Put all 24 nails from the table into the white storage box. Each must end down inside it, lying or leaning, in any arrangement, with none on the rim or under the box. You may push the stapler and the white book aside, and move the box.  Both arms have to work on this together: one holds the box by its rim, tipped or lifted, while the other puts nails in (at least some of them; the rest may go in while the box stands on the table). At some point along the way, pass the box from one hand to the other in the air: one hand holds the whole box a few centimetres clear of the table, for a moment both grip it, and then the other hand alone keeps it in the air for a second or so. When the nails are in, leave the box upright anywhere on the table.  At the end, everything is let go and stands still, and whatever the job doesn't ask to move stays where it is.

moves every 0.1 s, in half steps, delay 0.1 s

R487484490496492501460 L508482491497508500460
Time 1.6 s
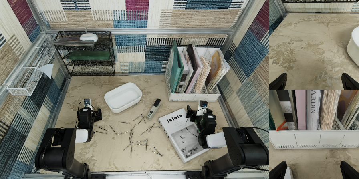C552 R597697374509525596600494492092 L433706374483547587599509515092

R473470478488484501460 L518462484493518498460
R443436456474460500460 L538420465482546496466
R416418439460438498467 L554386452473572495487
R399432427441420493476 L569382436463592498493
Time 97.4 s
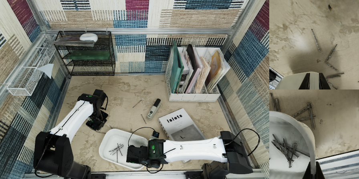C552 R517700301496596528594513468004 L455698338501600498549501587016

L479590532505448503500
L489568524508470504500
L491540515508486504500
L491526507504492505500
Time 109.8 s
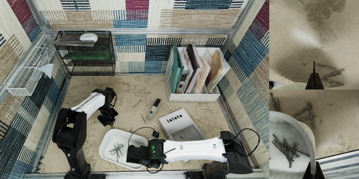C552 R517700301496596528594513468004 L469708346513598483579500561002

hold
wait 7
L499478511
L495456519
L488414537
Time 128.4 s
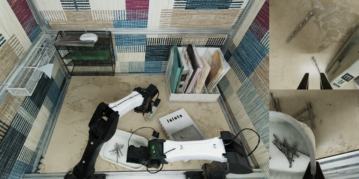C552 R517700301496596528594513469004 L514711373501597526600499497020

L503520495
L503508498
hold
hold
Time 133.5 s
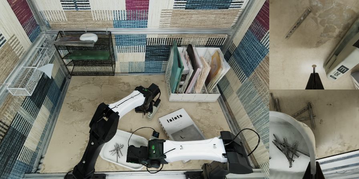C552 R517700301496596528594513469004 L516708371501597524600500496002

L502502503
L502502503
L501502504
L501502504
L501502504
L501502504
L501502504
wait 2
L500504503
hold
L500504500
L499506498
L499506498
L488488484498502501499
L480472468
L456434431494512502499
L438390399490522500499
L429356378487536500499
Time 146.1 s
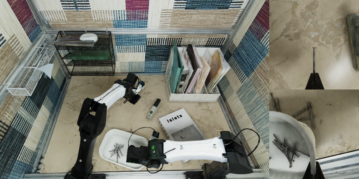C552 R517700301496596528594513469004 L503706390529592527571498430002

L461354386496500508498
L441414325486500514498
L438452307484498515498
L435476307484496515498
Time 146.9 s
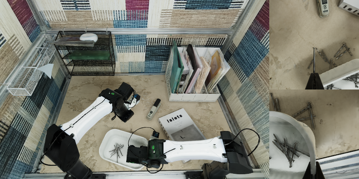C552 R517700301496596528594513469004 L491684344522596516568497427002

L430486321490492516498
L429492332490490516498
L430498344490488516498
L441536396491486515498
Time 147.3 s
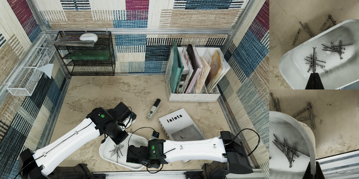C552 R517700301496596528594513469004 L484682316518598512566497425002

L454566445493486513498
L474596505496484511498
L499602544502488506498
L513576556507492499498
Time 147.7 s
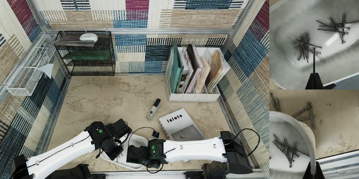C552 R517700301496596528594513469004 L478694305510599505568497427002

L520548551511498494498
L517516535511502491516
L507502522511502494516
L500478510506502498512
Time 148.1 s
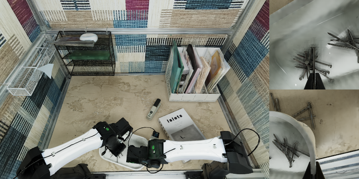C552 R517700301496596528594513469004 L480703311511599507570497429010

L495460504
L494412502
L494370502
L483362498
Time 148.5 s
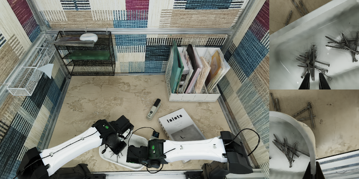C552 R517700301496596528594513469004 L482696313513599509569497428016

L465378487498498507500
R501488502 L427418476493498511500
R500476503 L403440474491498512500
R501456530 L383464475493500511500
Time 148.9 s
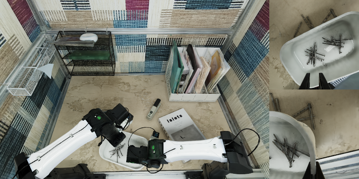C552 R517700301496596528594513469004 L480678316515598511571498429016

R497438558 L382472473495506507500
R497448596 L408480473498510504500
R501468618 L435490472497512502500
R504490624498494497496 L466498473494514502500
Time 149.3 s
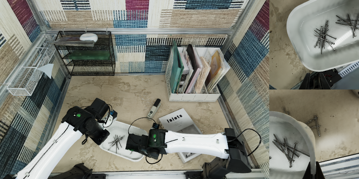C552 R516693308495596528593515466004 L464674316512599512575499433016

R498504624496490495496 L483500475494512502500
R489506625495488497496 L491498479496508501500
R482502626497486500496 L492498481
R479498629498486504496 L518498481497498500500
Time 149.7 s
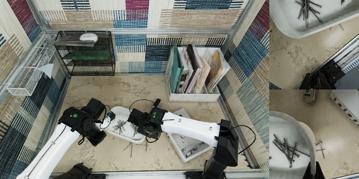C552 R519692333499596528592511463004 L461674315511599511570499429016

R479498629498486504496 L541498481497494500500
R479502629499488506496 L583504486499476498500
R480504630498488504496 L607508497503454498500
R486524605495488504496 L617546510512426496500
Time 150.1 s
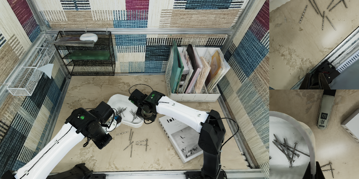C552 R517692355498596529593512464004 L470676311511599506569497427016

R486542582495490504496 L614580519519404492500
R489548541494490502496 L602618526522392493500
R481542518497490505496 L598636530524388491500
R476522509499492508496 L571588536524414489500
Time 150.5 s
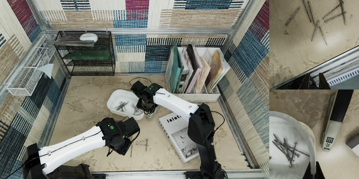C552 R519698368501596527593509465004 L487692308504599511588502453016

R478510507500494510496 L548534536524440486500
R481508505499496508496 L527490535520464484500
R484510502498496507496 L510484525515478490500
R486510501498496507496 L502486519512486496500
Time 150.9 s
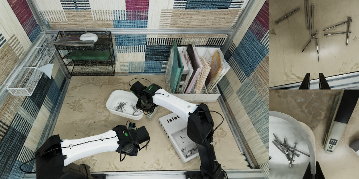C552 R518699369499596527594510467004 L495701310503598518597501478016

R486508501498496507496 L498486514512490499500
R487510500499498506496 L497488512509494498500
R493508501 L497488510506496498500
R496508501 L499490506
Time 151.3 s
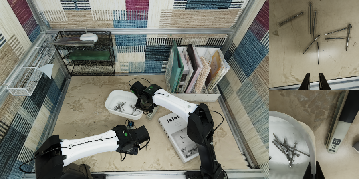C552 R516699369496596527594513468004 L494701312503598522599501483016

R497504500 L501494502
hold
hold
hold
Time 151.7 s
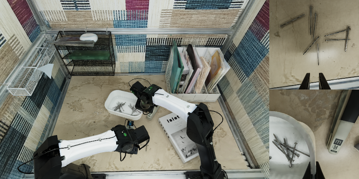C552 R516700369496596527594513468004 L494700313504597523599500484016

hold
hold
L513542497501492502500
L527580499501482502500
L524594499501482502500
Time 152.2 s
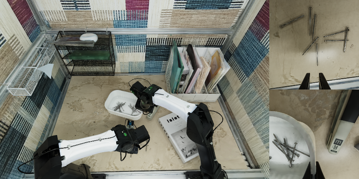C552 R516700369496596527594513468004 L496701313504597524599499485016

L513590497500488503500
L507550502502492499500
L507526505503496498500
L501518502
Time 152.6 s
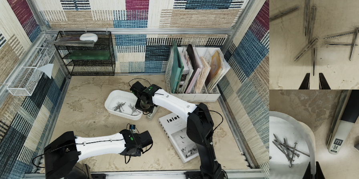C552 R516700369496596527594513468004 L498711313502597524600500490016

L493520498
L491520495
L489520493
L491518495
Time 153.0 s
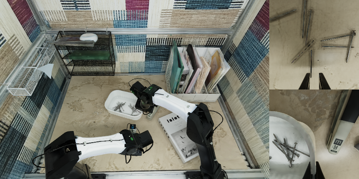C552 R516700369496596527594513468004 L499711313503597525600499491016

L492512496
L496506498
hold
hold
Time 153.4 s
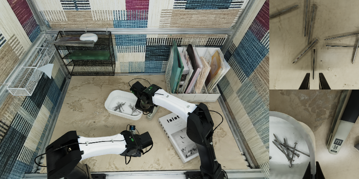C552 R516700369496596527594513468004 L498713313501597524600501491016

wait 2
L499518498
L499536498500504500500
L499542498
L503538500
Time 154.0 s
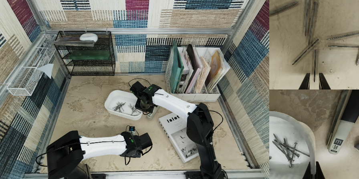C552 R516700369496596527594513468004 L497717312500597524600502491016

L511524504
L512520506501504494500
L509516505
L505516503
